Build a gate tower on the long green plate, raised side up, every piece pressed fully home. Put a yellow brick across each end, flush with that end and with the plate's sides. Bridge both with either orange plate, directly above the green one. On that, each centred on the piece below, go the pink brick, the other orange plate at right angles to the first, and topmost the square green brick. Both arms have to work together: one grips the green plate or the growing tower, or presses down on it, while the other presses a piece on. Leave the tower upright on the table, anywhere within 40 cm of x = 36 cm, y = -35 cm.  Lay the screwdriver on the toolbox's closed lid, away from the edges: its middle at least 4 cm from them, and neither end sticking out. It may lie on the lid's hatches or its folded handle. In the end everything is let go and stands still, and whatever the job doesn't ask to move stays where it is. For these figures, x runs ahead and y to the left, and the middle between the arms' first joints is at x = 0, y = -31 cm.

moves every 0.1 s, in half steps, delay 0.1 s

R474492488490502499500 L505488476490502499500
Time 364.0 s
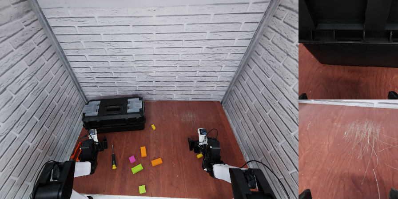C546 R566704359484543589599502517090 L407708360480545587598508518090

R449482476482502497500 L508476452480506498500
R434472469478504497500 L512466439476508497500
R432464471476508497500 L515468429470510495500
R441476467468512494500 L515490423458510493500
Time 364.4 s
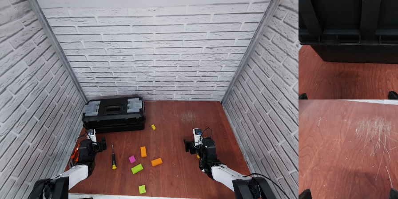C546 R557700355482549585598502520090 L408701355482548586598508516090

R448488463464514495500 L513496422456510495500
R450490459462516493500 L515488423456510495500
R449488455462516493500 L517486417456510493500
R451486456466516494500 L517486417456510493500
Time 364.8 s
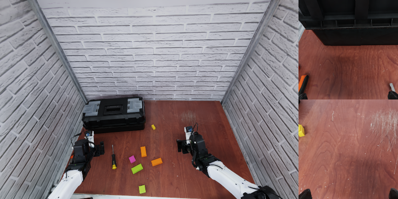C546 R545696351484561578598502519090 L410697345486562577599508511090

R451482456467516492500 L516482415458510493500
R451484456467518492500 L517480411456510493500
R450486458467516492500 L518478414461510492500
R451488454465516491500 L519474412461510492500
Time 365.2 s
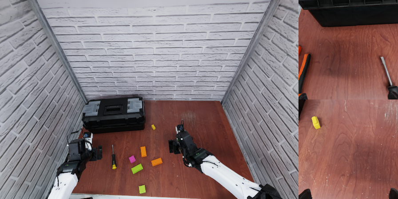C546 R533691346486571569599503517090 L412692335491575566600507506090

R454488452464516489500 L519472410461510492500
R453486454466514489500 L519470412461508492500
R452486452466514489500 L519468412461508490500
R455486451466514488500 L519468410461508490500
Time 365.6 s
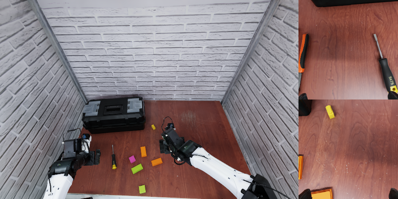C546 R520687340490582556599503513090 L414686323496586551600504501090

R456486451468514488500 L519470412463508491500
R476492461476512489500 L517480430471508493500
R488496465480510490500 L511492451479506494500
R491496468480510490500 L507500469487504496500
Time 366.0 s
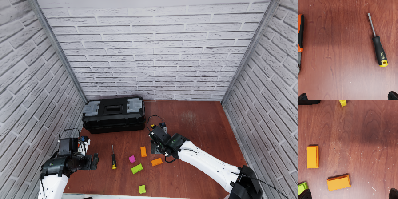C546 R512684336493588547599503510090 L416683315499592540600502498090

R481492473484506491500 L505496483493502496500
R478492475485504493500 L505492491
R487496475485504493500 L504490493
R490496478487504494500 L503490497
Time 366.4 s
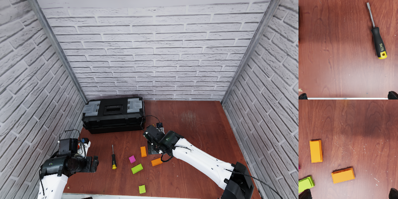C546 R508683333496591541600501508090 L416683312500593536600500498090

R489496480489504495500 L502494499
R489496480489502495500
R487496479489502495500
R491498483489502495500
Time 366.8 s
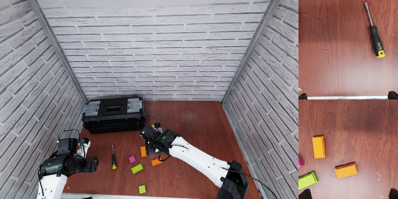C546 R506682332497593538600500507090 L416682311501593536600500497090

R496500484491502495500
R500502487493502496500
R502502488495502496500
R500500492
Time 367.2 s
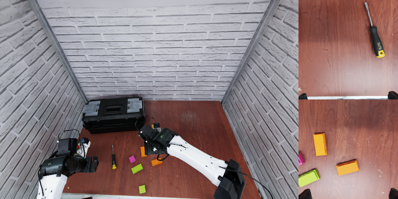C546 R505681331498594535600500506090 L416682311502593536600499497090

R500500492
R500500494
R499502496
hold
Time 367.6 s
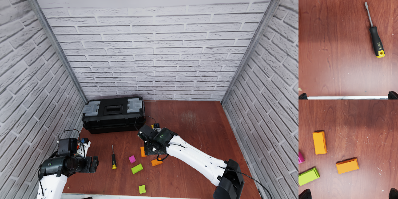C546 R505681330499594534600499506090 L416682311502593536600499497090

hold
hold
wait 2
R508508530504492501500 L515514511510494501500
R514518557506486500500 L530528520518488501500
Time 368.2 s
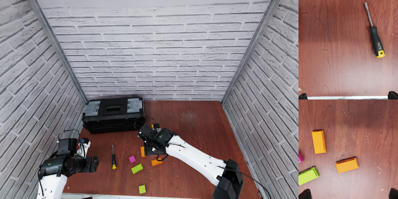C546 R505682330499594534600499506090 L417682312501593536600500497090

R520528579508482500500 L542542527523482501500
R526538592506480500500 L538546535525474501460
R524542591506474500500 L531542543529466502460
R517540589508472500500 L527540548530462503470
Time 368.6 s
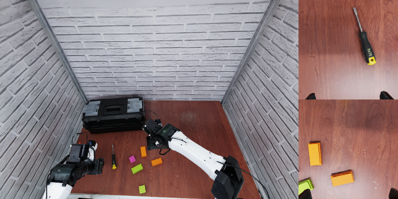C546 R509685342496593536599499512090 L426690314501589545600500498051

R508538588508470500460 L527538550534460504490
R501536592510468503460 L526536552537460503495
R497536593510468503461 L526536552539460503500
R487526598513470506481 L521546548536460505500
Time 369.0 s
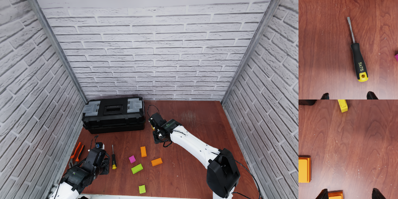C546 R511693354493593536597498523042 L434697318495583556600501508041

R475516601515470507490 L519552548536462505500
R468514599514470509500 L518556545535464502500
R464518596515470507500 L508540536531472501500
R465522594513472506500 L499520529528478498500
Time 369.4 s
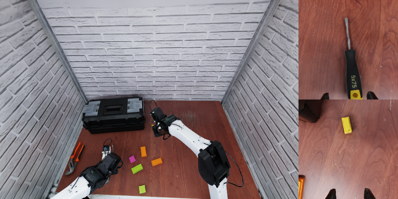C546 R508697366487592538594499533032 L438708321486578561598504517041

R466522590513474506500 L493508523521484498500
R476512566511480505500 L491506516515488500500
R484518554509482505500 L489508507510492503500
R486522546507486504500 L489506503505492504500
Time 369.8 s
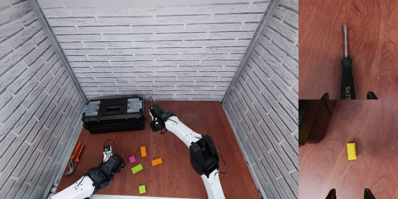C546 R503701377482590540590499543032 L439709325485574566597500523041

R485526550507486504500 L487506500505492506500
R488528545507488504500 L486506498503494505500
R493524538507490504500 L486506498503494505500
R495514536507492504500 L489506496503496505500
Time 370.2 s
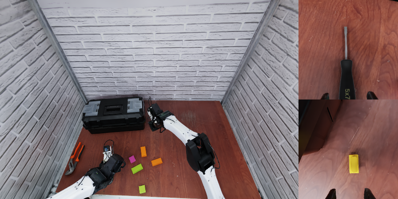C546 R501706382480590539588499547032 L439709325484573567597499524041

R494506534508492507500 L492504498
R497506530506494506500 L496502499
R501512523505496504500
R502518520505498504500
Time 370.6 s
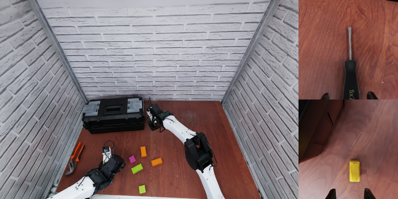C546 R500708384478589539587500550032 L437709325481571568597501526041

R503520518505498504500
R505516516505498504500
R507516512
R507514511
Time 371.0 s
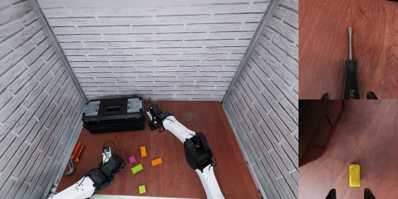C546 R499709385477588541587500550032 L437710325481571568597501526041

R508512509
R508512509
R510514509
R508510507
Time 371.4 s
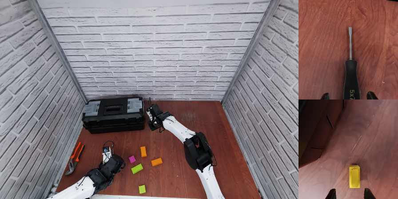C546 R499710385476588541587500550032 L437710325481571568597501526041

R505506506
R501504502
hold
hold
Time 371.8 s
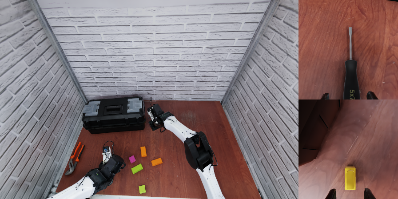C546 R500710386476588542586500550032 L437710325481571568597501526041

hold
R499504498
hold
hold
hold
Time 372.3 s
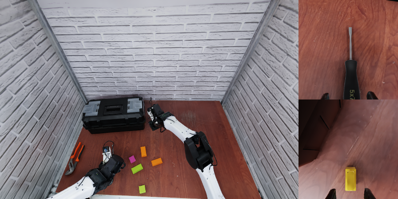C546 R500711386476588541586500550032 L437710325481571568597501526041

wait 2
R505502504500504500508 L503508497
R508504507500506500508 L508514494
R510508509500508500505 L511518491
R509512511500510500500 L511516493
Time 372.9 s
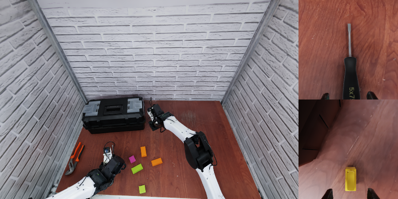C546 R500711386476588541586500550040 L438712323482573566597502524041

R509516511500510500500 L505520497504496499500
R509516511500508500500 L499524504504494499500
R508514509502506501500 L496522507506494500500
R508514509502506501500 L499514510507494498500
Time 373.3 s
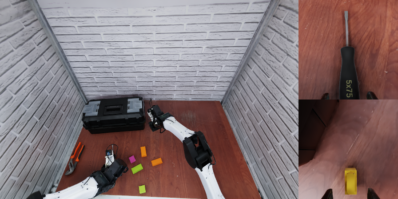C546 R500714387476588540587501549040 L439717322482574565597504523041

R508514509502506501500 L500508513509494497500
R507510511504506501500 L500508513509494497500
R507508511504506501500 L499504510507494496500
R508510509502506499500 L499498510507496498500
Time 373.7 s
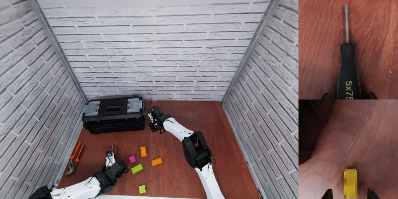C546 R500717386477589540587501549040 L439720322482574565597503524041

R507510511502506499500 L499492510507496498500
R507510511502506499500 L498492508506496500500
R508508509 L494494505504496499500
R508502509 L494494505
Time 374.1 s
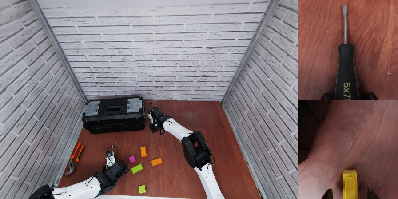C546 R500719387477589540587501549040 L440720322482573566597502524041

R506500508 L494496505
R506498508 L497494503
R506498508 L499496504
R506498506
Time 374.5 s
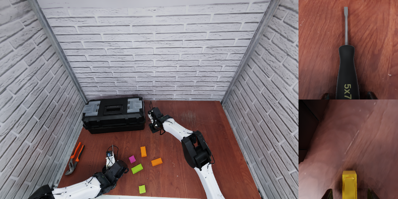C546 R501719387477588541588500548040 L439720323482572567597501525041

R505498506
R505500504
hold
hold
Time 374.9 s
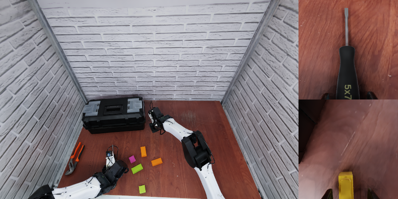C546 R501719388478588542588500547040 L439720323482572567597501525041

hold
hold
hold
R499500498499498502460 L500498500500500500460
R498500499499498502460 L500500500500500500460
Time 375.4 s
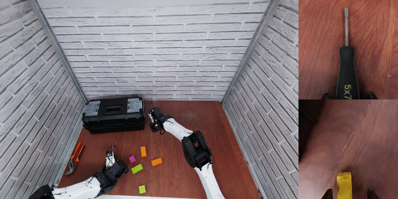C546 R502719388478588542589500546029 L439719323482572567597501525033

R498498499500498500483 L500500500500500500475
R499498498500498500487 L500500500500500500476
R499498498500498500487 L500500500500500500476
R499500498500498500487
L503484505
L505466512
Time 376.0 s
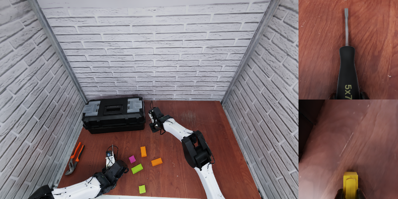C546 R502719388478588542589500546015 L439719323482572567597501525025

R498476499 L505450512
R497454503 L507440512
R505428470 L505416506
R512404441 L498396499494504505490
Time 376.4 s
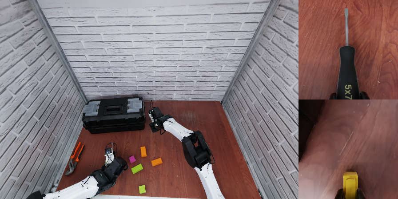C546 R502718388479588541589500546015 L440712325482570569596498526025

R516410415 L494390500494506506490
R514404414505500504490 L490402499491508508490
R500412418510500507490 L485424493486510510490
R494436446510502507490 L489458488484510512490
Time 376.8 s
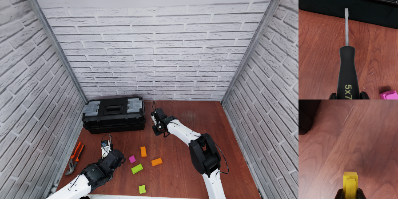C546 R507710375480590538588500547014 L440693328483568571596496527025

R473456450509502505490 L493452496487512509490
R456462453511504505490 L493442502490514505490
R446468437509504505490 L494422513494516505490
R441460427511502505490 L493412523498522501490
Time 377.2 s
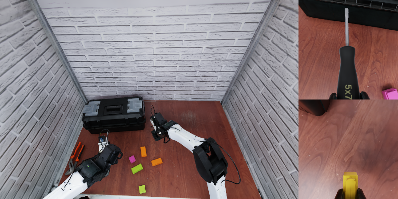C546 R504710362481591537588500548014 L437683329482570569597500525025

R441454434512504508490 L491416529497526503490
R444452437514506509490 L491422531495530503490
R446456437512508508490 L494432540495536503490
R447460436512508508490 L495440551497542503490
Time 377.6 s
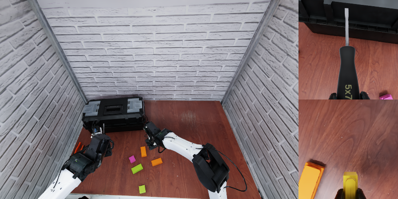C546 R495709350480591537587499550014 L432670335486569571598499520025

R447462434510508507490 L494448559497546503490
R449462434510508507490 L497456566499550502490
R451462435510508507490 L501458573504554499490
R452464433510510507490 L501460578507556498490
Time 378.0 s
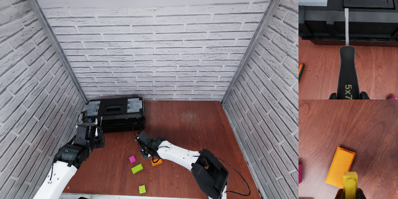C546 R486709337480590538586498550014 L425665343494572569600502508025

R454466432508510507490 L501464584511558497490
R455468430508510507490 L502464589514558496490
R457472428506508506490 L502464589518558495490
R460484431507508504490 L502464590518558495490
